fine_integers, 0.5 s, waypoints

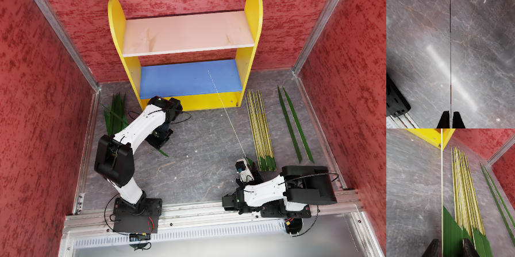R 162 -172 70, 94 -18 -30, 2 -84 55, 21. L 227 226 127, -14 27 -95, 81 -53 -27, 2. Camera -150 47 968, 48 3 -88, 1 -100 -2
16199,-17176,6952,21697,4650,15017,2056,22714,22567,12664,-25029,-13245,-9,201

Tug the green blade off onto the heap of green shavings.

19714,-22340,8177,26156,-1506,13961,0,24906,35208,10272,-26406,-5930,87,0
